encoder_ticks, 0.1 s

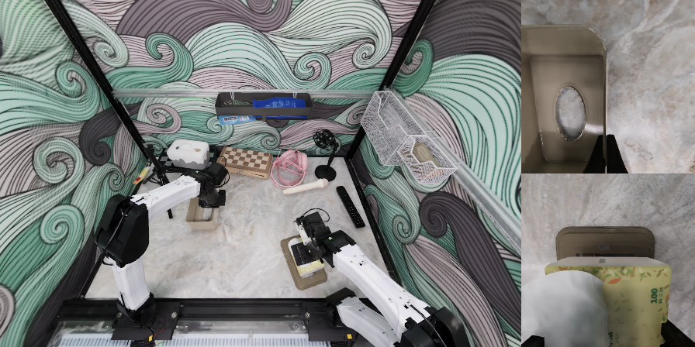R joints 21 62 33 -46 0 5, 188 -230 62, 25 10 -96, 30 -95 -2, 80. L joints -28 113 86 -50 -8 -28, 385 127 76, 26 1 -97, 2 -100 -1, 2. Camera -58 -63 799, 65 0 -76, 0 -100 0
2293,2749,2423,1522,2049,2100,80,1733,3334,3023,1483,1962,1726,2

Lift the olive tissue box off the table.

2289,2751,2405,1541,2040,2092,93,1733,3334,3023,1483,1962,1726,0
